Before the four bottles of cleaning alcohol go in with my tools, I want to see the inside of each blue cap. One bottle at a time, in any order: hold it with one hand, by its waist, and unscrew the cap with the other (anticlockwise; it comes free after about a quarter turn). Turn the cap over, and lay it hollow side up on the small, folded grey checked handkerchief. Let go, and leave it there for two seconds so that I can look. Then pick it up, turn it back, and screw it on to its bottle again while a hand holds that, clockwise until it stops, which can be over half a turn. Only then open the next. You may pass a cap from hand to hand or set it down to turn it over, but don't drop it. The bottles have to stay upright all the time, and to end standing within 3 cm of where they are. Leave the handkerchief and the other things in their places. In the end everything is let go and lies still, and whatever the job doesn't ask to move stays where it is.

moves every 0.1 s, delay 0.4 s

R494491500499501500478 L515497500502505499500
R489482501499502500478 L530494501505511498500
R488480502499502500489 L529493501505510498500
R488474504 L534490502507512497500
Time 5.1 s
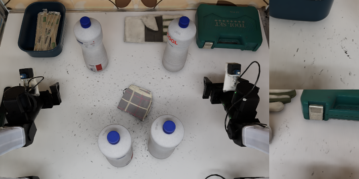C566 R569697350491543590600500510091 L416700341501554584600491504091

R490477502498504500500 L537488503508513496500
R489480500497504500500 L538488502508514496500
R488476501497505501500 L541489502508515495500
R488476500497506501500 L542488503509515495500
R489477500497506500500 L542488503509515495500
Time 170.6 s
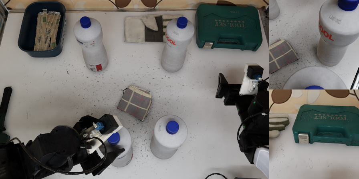C566 R576677344497527596600498503090 L486651285567562541552501414070

L502504501
hold
hold
hold
hold
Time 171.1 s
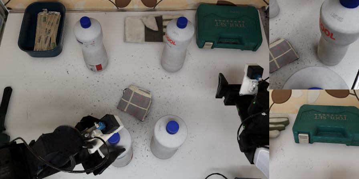C566 R576677344497527596600498503090 L486653285566562541552501415070

hold
L500500499500500501460
L500500499500500501460
L499500499500500501463
L498503499499500502483
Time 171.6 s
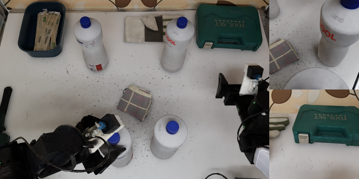C566 R576677344497527596600498503090 L486653286567562541552501414070

L498503499498500502484
L498503498499500502485
L498502498499500502485
L497488499
L498474499
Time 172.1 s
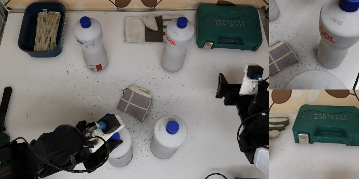C566 R576677344497527596600498503090 L487652286567561541551501414030

L498474499
L498477499
L501477500503500493490
L503477501503500492490
L503477501503500492490
L503477501503500492490
L504477502504500491490
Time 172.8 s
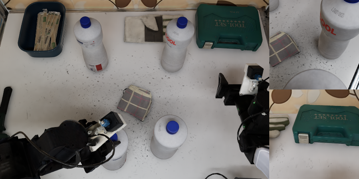C566 R576677344497527596600498503090 L486652285562569539551502414030

L505477503504499491490
L507478503504500491490
L509479504504499491490
L509483504503499492490
L508486504503499493490
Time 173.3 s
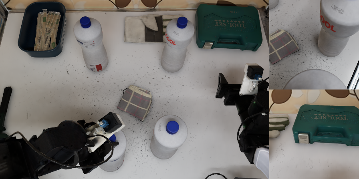C566 R576677344497527596600498503090 L484651284561570538551502414030

L507489504503500495490
L505491503502500496490
L504494503502500497490
L502497502
hold
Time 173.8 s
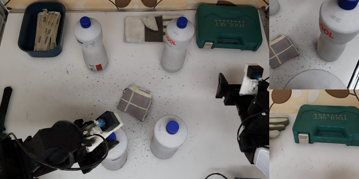C566 R576677344497527596600498503090 L485648285564566539551501414030

hold
L499502500
L499502500
L499502500
L499502500
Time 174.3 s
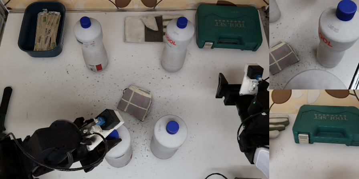C566 R576677344497527596600498503090 L487646285567563541551501414030

L499502500
L499502500
L499503500
L499503500
L499497500
L499491500
L496491502
L492492505
L486498510
L479502512499502503490
L471501514499503502490
L467501514498505502490
L478502505498507502490
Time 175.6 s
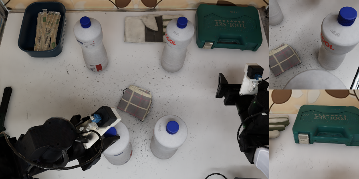C566 R576677344497527596600498503090 L485643288566561543553501416030

L481503502497510501490
L481502501497513500490
L486500499496511498490
L484499502498511499490
L485499503497513499490
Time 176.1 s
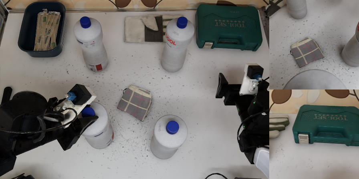C566 R576677344497527596600498503090 L471643298561562549560504420030

L490500500494512497490
L490501501495512498490
L493501497495514497490
L492501496493513495490
L497501493494512495490
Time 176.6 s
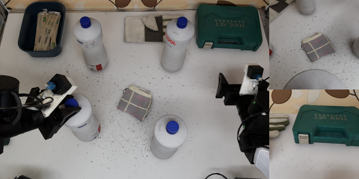C566 R576677344497527596600498503090 L459643304560563550560505421030

L502501491494512494490
L504500489493511493490
L504499490493510492490
L504500491493509492490
L506500490493509492490
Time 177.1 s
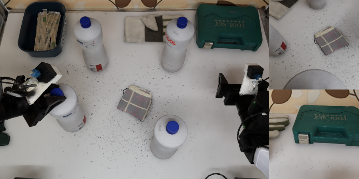C566 R576677344497527596600498503090 L451643310558565549558509419030

L507500489492509491490
L507499489492508490490
L506499489492508490490
L509499488492508490490
L512498486492508490490
